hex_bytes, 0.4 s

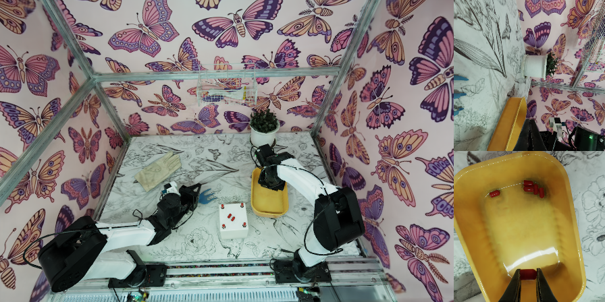R 179 755 446, 14 96 24, 93 -4 -36, 17. L -131 722 428, 44 22 87, 10 -97 20, 0. Camera 874, -1 76 65, 100 2 0

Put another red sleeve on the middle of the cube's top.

6507466899237ED4A6D91800800800800800800FFF
